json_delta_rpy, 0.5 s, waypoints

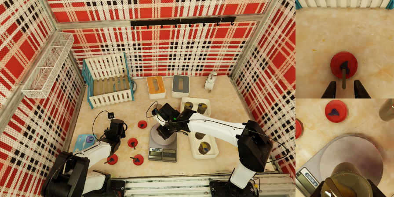R 267 10 105, 28 29 -92, 71 -70 0, 52. L 303 284 58, 73 19 -65, 25 -97 0, 25. Camera -128 67 885, 62 3 -79, 1 -100 -3

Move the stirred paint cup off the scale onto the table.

{"right": {"position": {"x": -130.3, "y": -112.7, "z": 7.1}, "rotation": {"roll": -0.6, "pitch": -0.8, "yaw": -28.5}, "grip": 0.55}, "left": {"position": {"x": -0.4, "y": 0.1, "z": -0.5}, "rotation": {"roll": 0.0, "pitch": 0.2, "yaw": 0.0}}}
